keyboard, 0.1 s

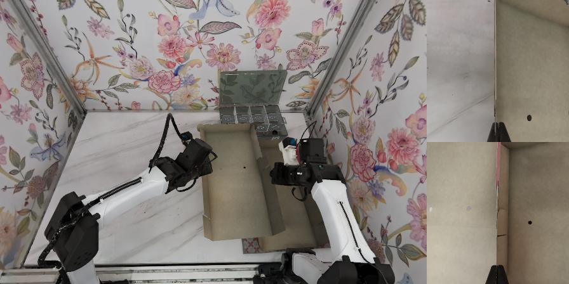R 214 712 411, -36 80 48, 93 36 10, 2. L -25 727 459, 25 73 63, 92 -39 9, 2. Camera 900, 2 79 61, 100 -2 0

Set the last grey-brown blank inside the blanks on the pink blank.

R> d9 w1 x2 L> d9 w1 x2
